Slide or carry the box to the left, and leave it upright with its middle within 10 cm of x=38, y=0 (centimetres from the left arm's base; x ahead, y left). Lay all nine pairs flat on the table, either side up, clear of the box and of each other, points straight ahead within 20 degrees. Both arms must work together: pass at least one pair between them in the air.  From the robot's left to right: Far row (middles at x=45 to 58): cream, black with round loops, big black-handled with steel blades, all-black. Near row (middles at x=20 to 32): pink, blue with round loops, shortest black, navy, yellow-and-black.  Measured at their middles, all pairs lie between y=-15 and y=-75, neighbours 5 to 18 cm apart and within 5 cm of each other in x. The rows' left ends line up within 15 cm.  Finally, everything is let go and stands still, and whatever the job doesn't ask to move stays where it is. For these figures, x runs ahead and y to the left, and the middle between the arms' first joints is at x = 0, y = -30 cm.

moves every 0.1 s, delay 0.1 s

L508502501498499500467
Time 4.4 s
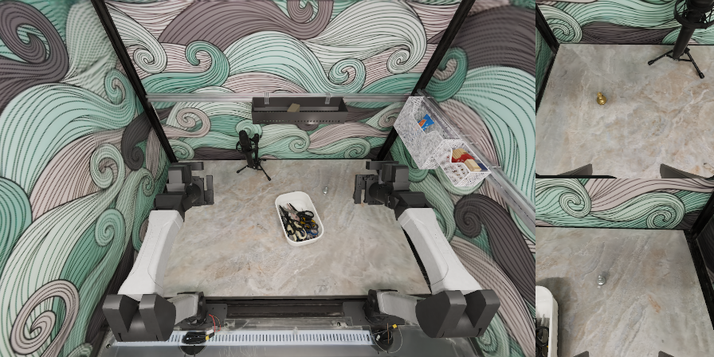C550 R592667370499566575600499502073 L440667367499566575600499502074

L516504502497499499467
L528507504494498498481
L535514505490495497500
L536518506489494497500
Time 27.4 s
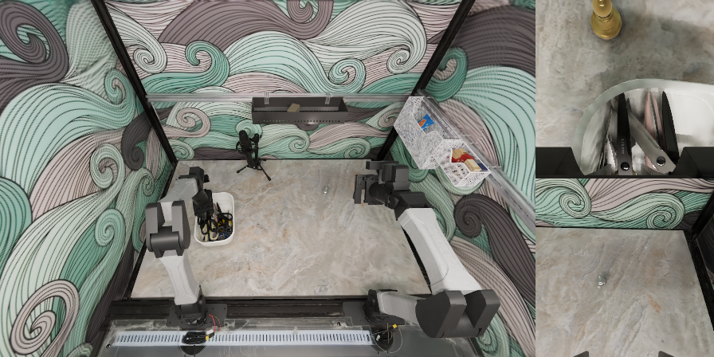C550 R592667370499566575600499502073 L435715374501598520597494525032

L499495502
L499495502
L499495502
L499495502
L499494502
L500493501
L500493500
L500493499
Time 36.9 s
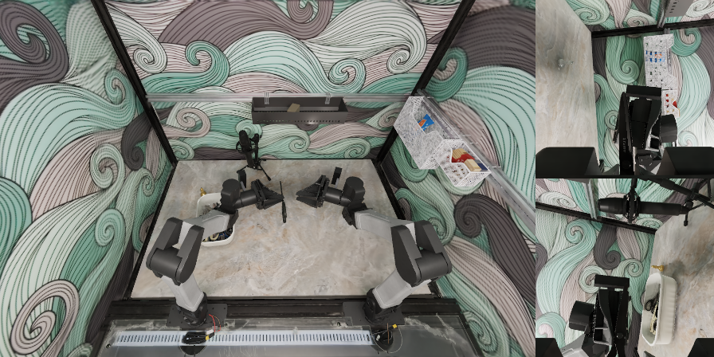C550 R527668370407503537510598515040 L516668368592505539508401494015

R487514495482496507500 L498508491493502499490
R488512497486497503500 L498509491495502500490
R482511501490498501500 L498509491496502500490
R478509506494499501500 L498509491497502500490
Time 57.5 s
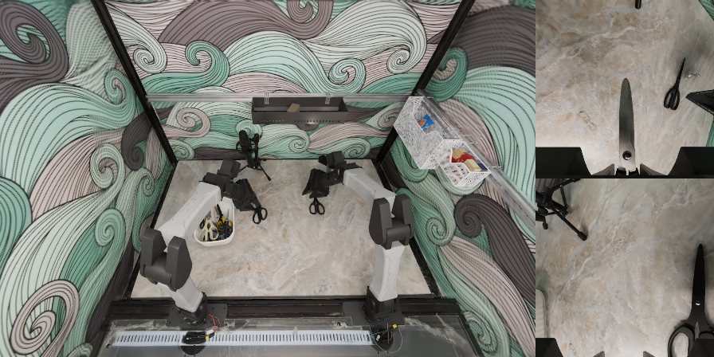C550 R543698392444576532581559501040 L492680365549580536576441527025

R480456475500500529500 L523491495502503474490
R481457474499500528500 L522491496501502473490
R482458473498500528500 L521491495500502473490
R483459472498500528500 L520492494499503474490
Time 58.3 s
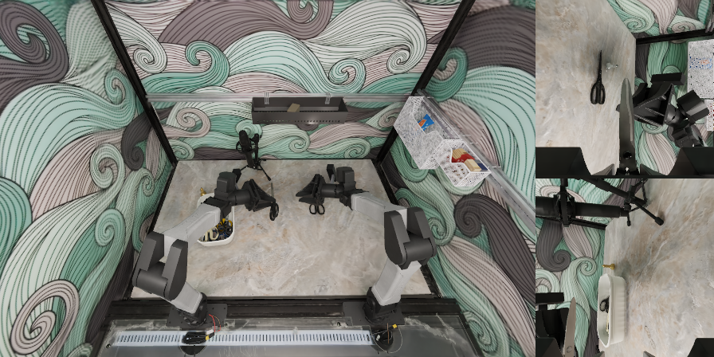C550 R532685380412533536537593505040 L507672367584532543535406501025

R482465469491498526500 L521503493492505477490
R481467468489497525500 L520512494488506479490
R486472475488498519500 L515518497486505485490
R490476482489498515500 L511518499485503489490
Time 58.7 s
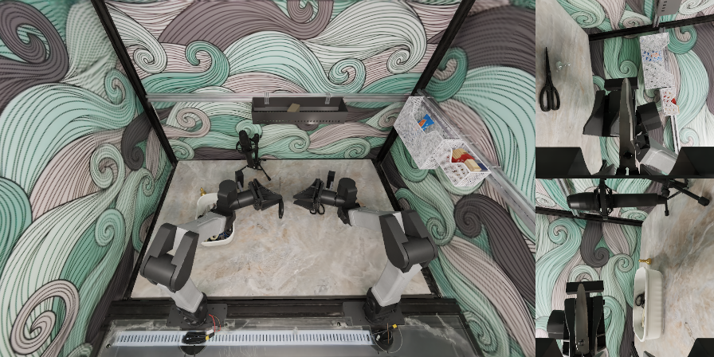C550 R526677372406509534511599506040 L514667366592504539509401489025

R491482492492499509500 L506515501487502494490
R490487498494500505500 L503514502489501497490
R483492504496500503500 L501514503491500499490
R479493508 L501514503493500500490
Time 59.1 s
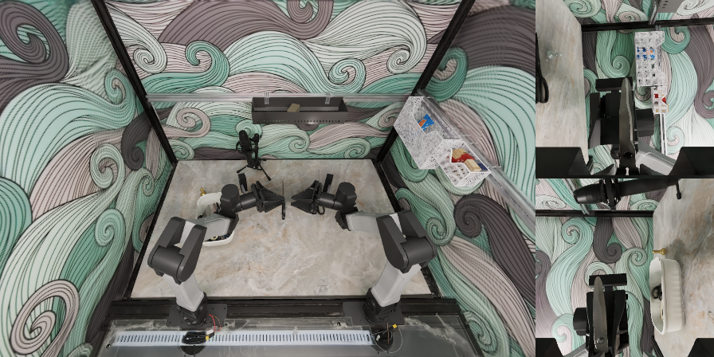C550 R523674368405503532502600498040 L516667365593499537501400495025

R481492511 L501515503493500500490
R483487514502503502500 L501515503494500500490
R485484515503503502500 L500513502495500500490
R485485514503503502500 L500508501497500500490
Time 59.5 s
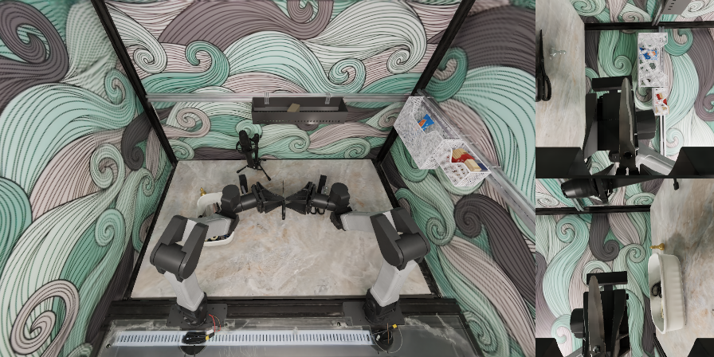C550 R518676369405504530502600495040 L516669366593500536501400499025

R486487512502503501500 L500502500
R486487512502503501500 L500501500
R487487511503503502500
R485487511503502502500 L502500497
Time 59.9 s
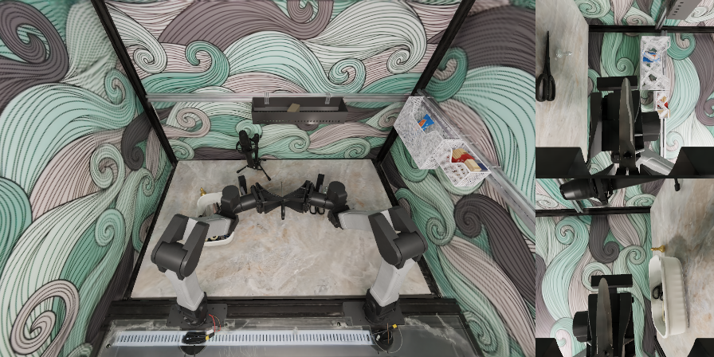C550 R516676370405504531503600495040 L515671367593501538500400501025

R484487510503502502500 L503500496
R483486510504502502500 L503500495
R485486509503502502500 L504499494
R487486509503502502500 L504500495
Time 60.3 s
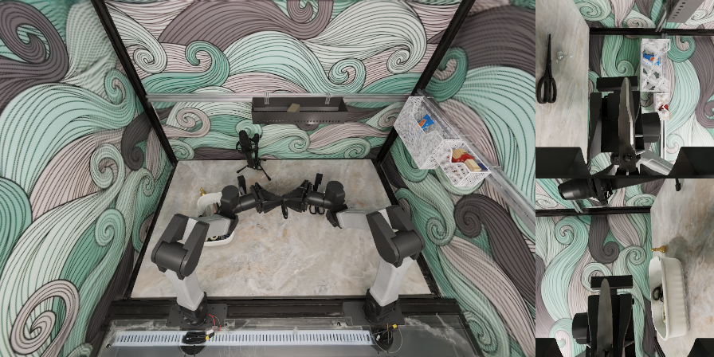C550 R514676371405504530503600495040 L515671367592501539500400501025

R489486509503503502500 L503500495
R489486509503503502500 L503500495
R489486508503503502500 L503500496
R490486508503502502500
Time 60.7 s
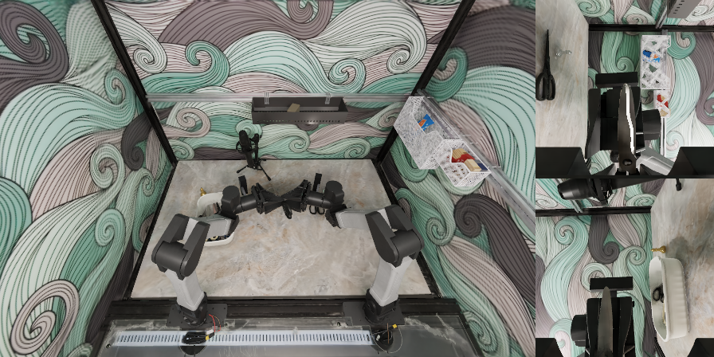C550 R513676371405504531502600495040 L516671366593501536500400501025

R493488506503502501460 L497500504
R498492503501501501460 L495500507500496501490
R501498501500500500475 L495500509500495501490
R503500500 L495499509500495500490
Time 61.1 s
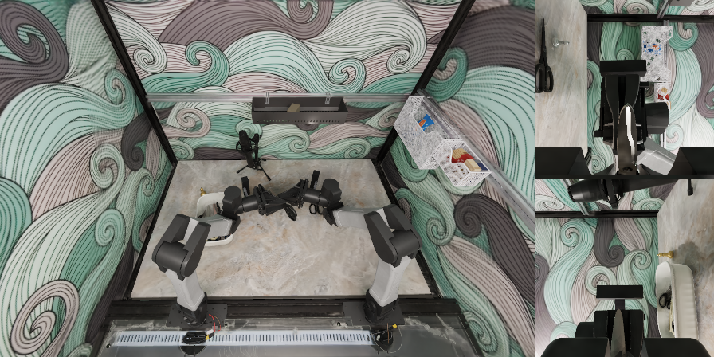C550 R511673373406502533501600498002 L517671363594501533501400501024

R503500500 L495498509501495500490
R503499500 L496498507501496500490
R502499500 L497498506500497500490
L497498505500497500490
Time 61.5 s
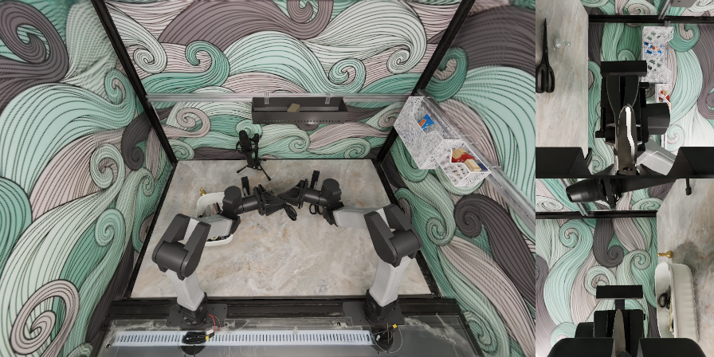C550 R511673373406502533501600497000 L517671364594501533501400501024

L497498505
R501499498 L498498504
R500499498 L498497502
R500499498 L499497500
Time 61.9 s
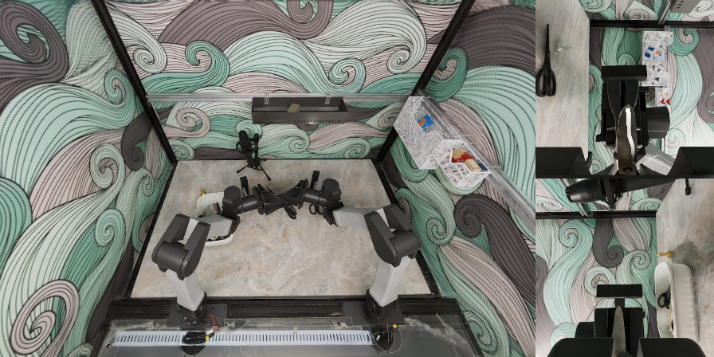C550 R511673373406502533501600497000 L517671365593501536501400501024

R500499498 L500497500
R500499498 L500497499
L500497499
L500497499
L500497499
L500497499
L500497499
L500497499
L500497500
R508498497 L500497500
R515497495 L500498500
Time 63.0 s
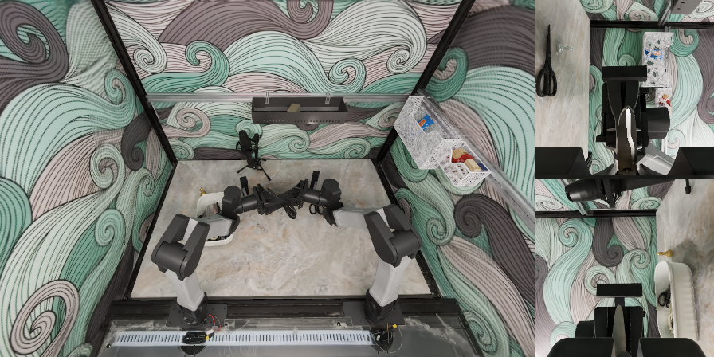C550 R511673373405502532501600497000 L517671365593502536501400502024

R528496490
R538496486
R537498477
R531500468
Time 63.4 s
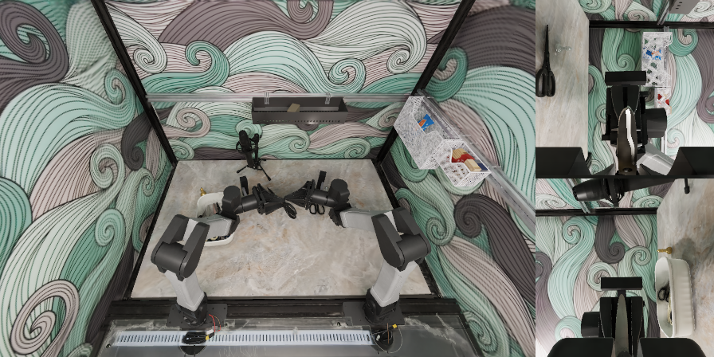C550 R519671370405502531501600497000 L517671365593501536501400501024

R523502463
R518503464
R508503474
R498504483
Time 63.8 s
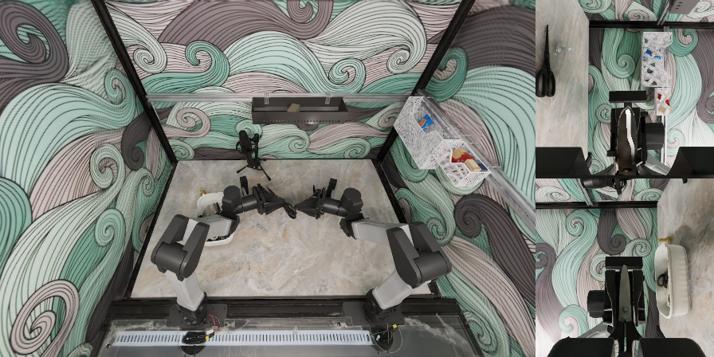C550 R526670358405501530501600498000 L517671365593501536501400501024

R491505489499503500500
R486506492499504500500
R484505494499505500500
R483505494498504499500 L502501499
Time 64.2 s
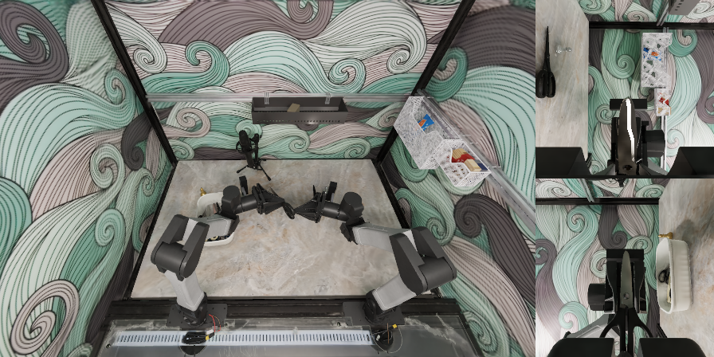C550 R523670354404501530500600499000 L516671365593501536501400501024

R486505496498504499500 L502501499
R489506497498504499500 L502501499
R493506499499505499500
R496506501499505499500
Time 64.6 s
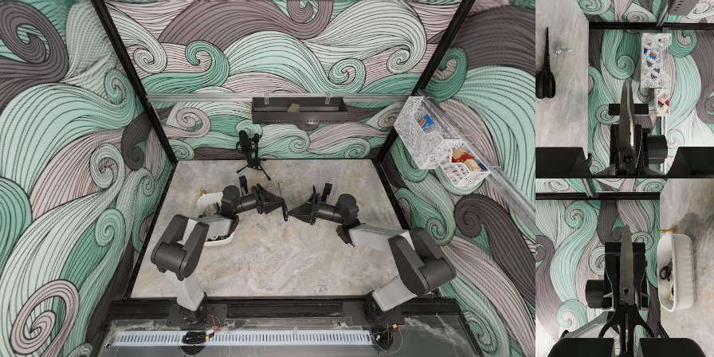C550 R519669352404501529500600499000 L516671365593501536501400501024

R499506502499504499500
R500506502499504499500
R506506504498504499500
R513506507499504499500
R517506516499504499500
R520506524499504499500
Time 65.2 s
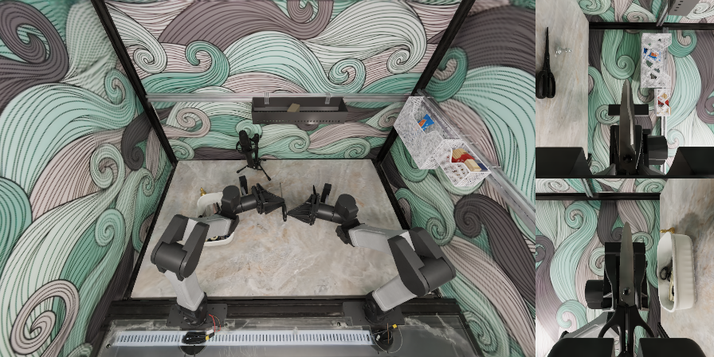C550 R520670353405501530501600499000 L516671365593501536501400501024

R514505520
R505504522499501500540
R499503523499500500540
R498503526499500500540
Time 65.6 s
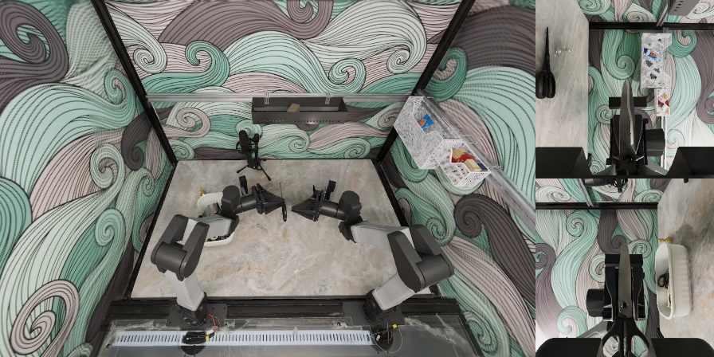C550 R523670358405501532501600498019 L516671365593501536501400501024

R499503524499501500526
R500503521499501500509
R501504518498502500505
R501504517
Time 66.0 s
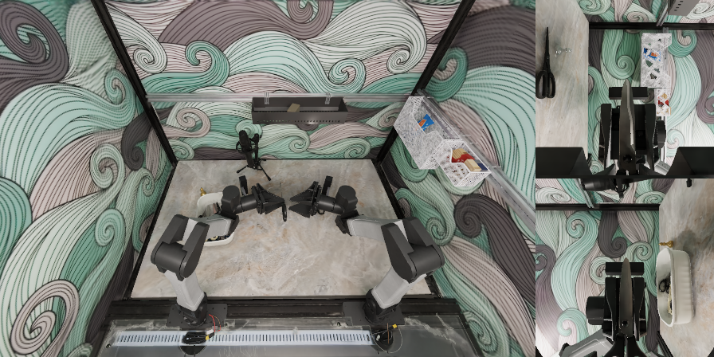C550 R521670363405501531500600499056 L516671365593501536501400501023

R502504518
R501505519
R502505518
R502505515
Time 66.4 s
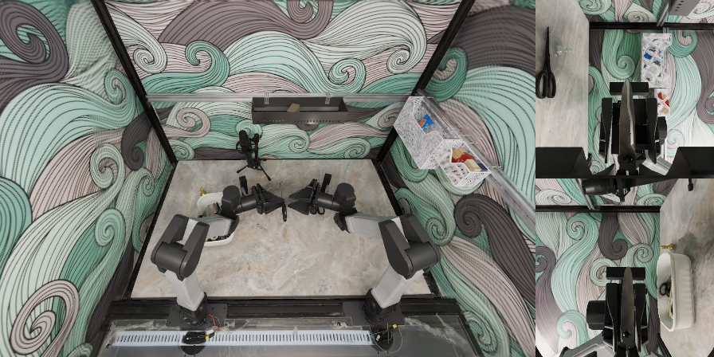C550 R521670366405500531500600499056 L516671365593501536501400501023

R503505512
R503505510
R503505510
R503505510
R503505510
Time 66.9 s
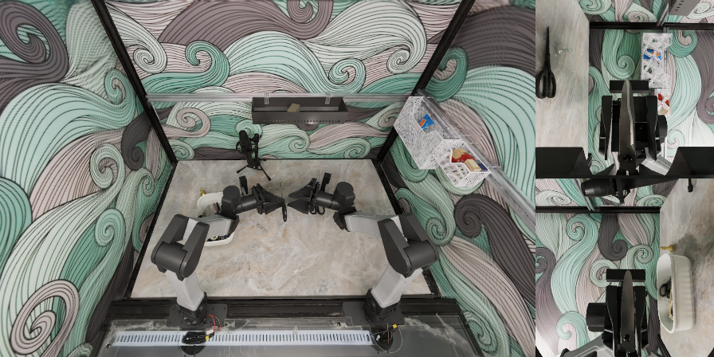C550 R520670367405501531500600499056 L516671365593501536501400501023

R503505508
R502503505
R501501503
hold
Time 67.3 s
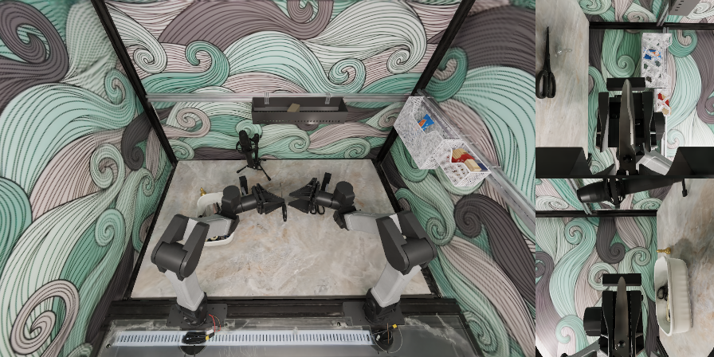C550 R521671369405501532501600498056 L516671365593501536501400501023

hold
hold
hold
R497500501
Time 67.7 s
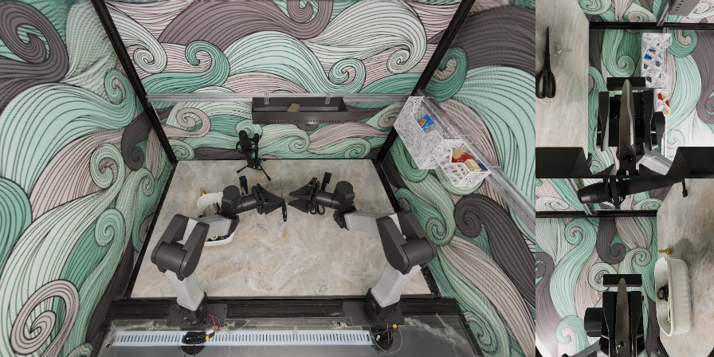C550 R521671369405501532501600497056 L516671365593501536501400501023

R495500502
R489500504
R485500505
R486500505
R485500502
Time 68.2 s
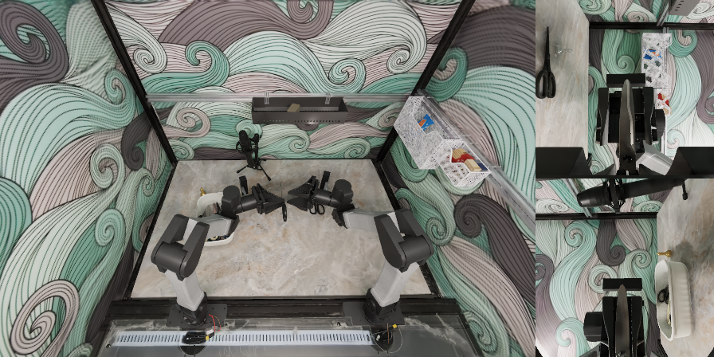C550 R520671371406501533501600497056 L516671365593501536501400501023

R485500501
R486500501
R486500501
R488500501
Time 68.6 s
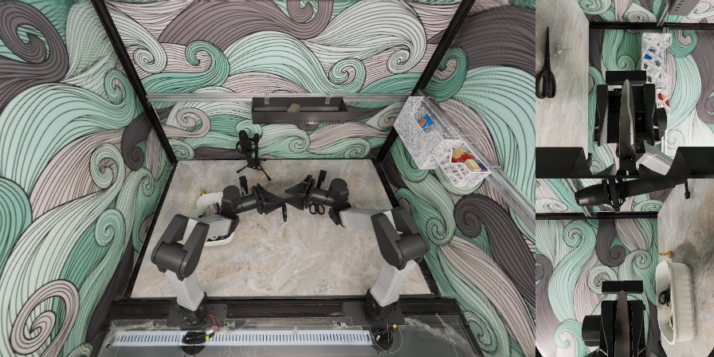C550 R517671372406501533501600497056 L516671365593501536501400501023

R488500501
R488500501
R490500499
R492501498
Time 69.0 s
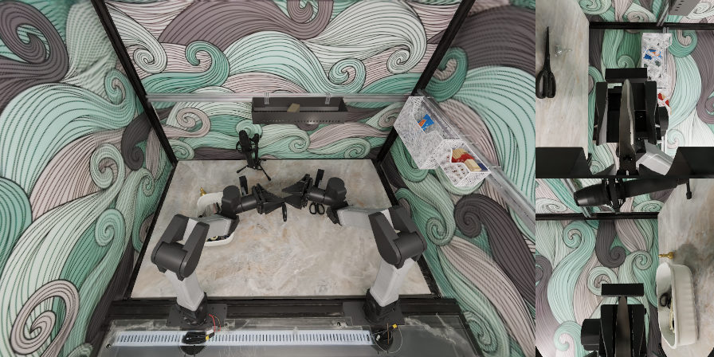C550 R514671373406501533501600497056 L516671365593501536501400501023

R494501498
R494501498
R494500497500499500460
R494500497500499500460
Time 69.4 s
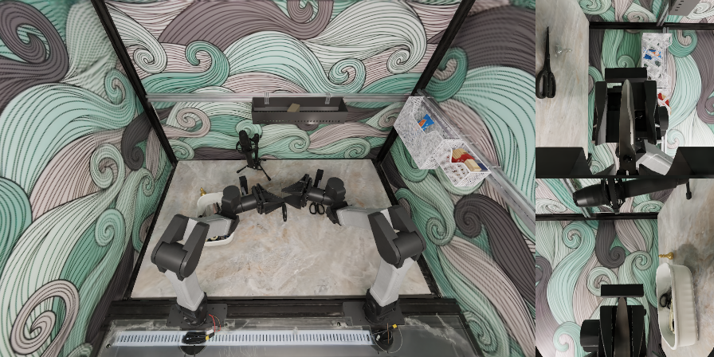C550 R514671374406502533501600497049 L516671365593501536501400501023

R495500498500499500460
R497501499500500500481
R498501499500500499487
R498501499500500499487
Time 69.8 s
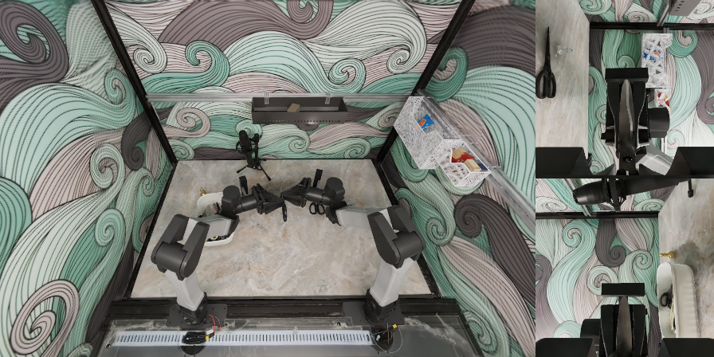C550 R513671373405501533501600497014 L516671366593501536501400501023

R498501499500500500487
R498501498
R499501498
R499501498
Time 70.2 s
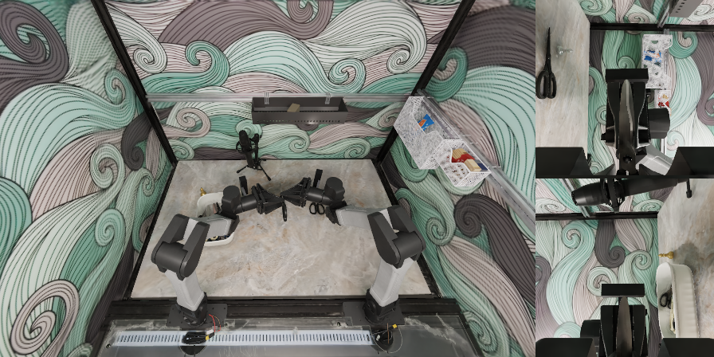C550 R513671374406502533501600497014 L516671366593501537501400502023

R499501498
R499501498
R499501498
R499501498
R500501498
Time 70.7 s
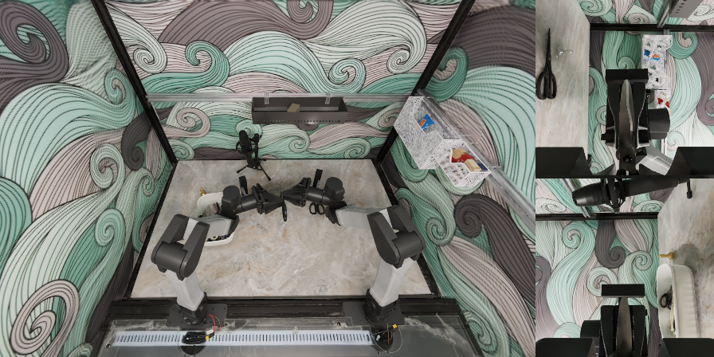C550 R513671374406502533501600497014 L516671366593501537501400502023

R499501498
R500501498
R500501498
R500501498
R500501498
R500501498 L500499499501500500522
L500499499501500500522
L500499499500500500520
R505502503
R507501506
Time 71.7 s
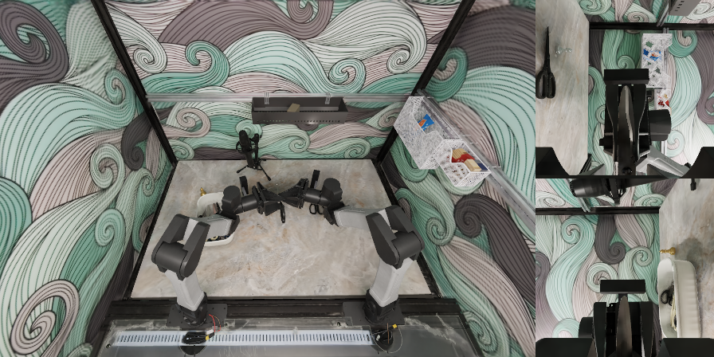C550 R511671372405502531501600497014 L517671365593501537501400501044

R506501504
R505500504
R505500504
R505499503 L491500498
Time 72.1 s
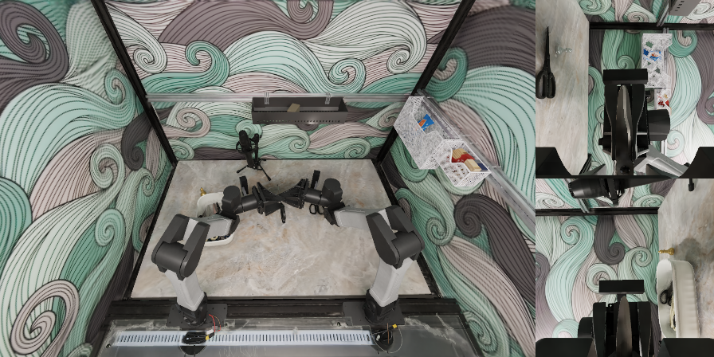C550 R511672372405502532501600497014 L517671365593501537501400501043

R506499501 L484500495
R508499498 L472501489500500503500
R511499495 L460505484499500506500
R509496494 L468506485500501505500
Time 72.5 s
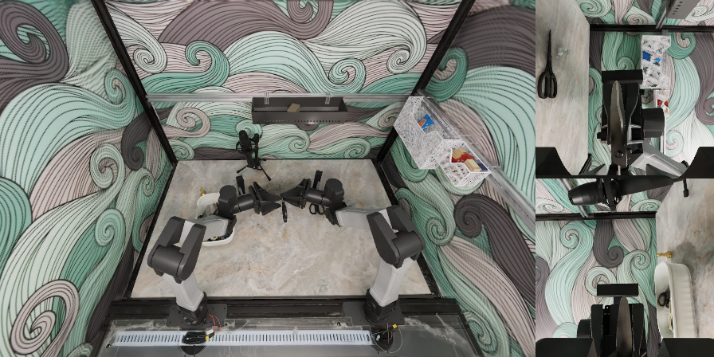C550 R514673373406503533501600496014 L512670365593503538502400502043

R509496496502498496490 L473509485501502510505
R510495499504498492490 L474515485499502516505
R511497505507498486490 L470514488502502520500
R510491512512498483490 L470506495509502521500
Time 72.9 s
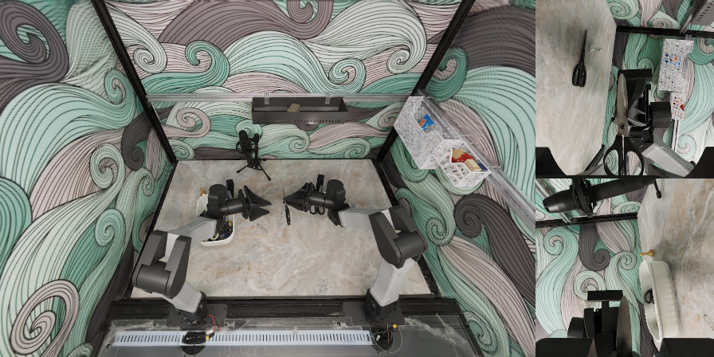C550 R517680373407514533510598485014 L502675360591520537516402515048

R508485518518497481490 L471505501512503522500
R508483521521496479490 L471510503512504524500
R508485524521497478490 L470513505511503525500
R509490527521497477490 L468514507512502526500
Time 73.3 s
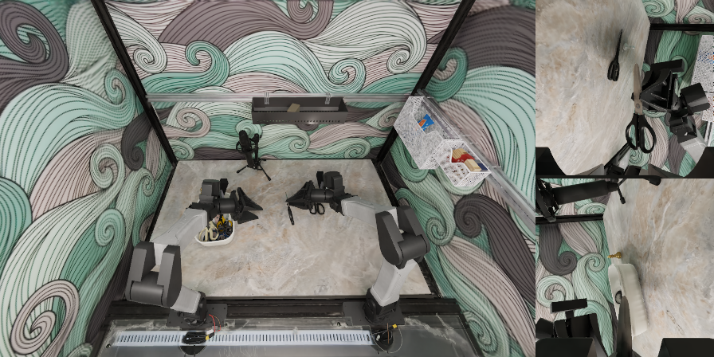C550 R521686375411537529533593483014 L493678357585542532538409518048

R510496530519498476490 L467513508511501527500
R510505532516498474490 L466514507510501528500
R510513532514499473490 L465513507509500529500
R510516531513499473490 L463514507507500529500
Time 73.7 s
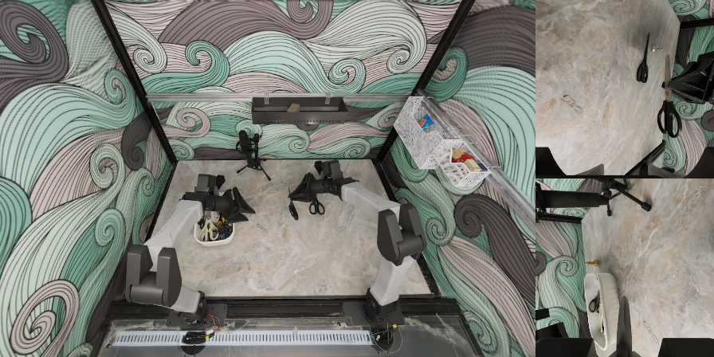C550 R524687381422555530556583492014 L485680356573561531560421514048

R510514530512499473490 L462513506506499529500
R509512529510498472490 L461513506505499529500
R507512528510498472490 L460514505504499529500
R507512529510498473490 L460513504503499529500
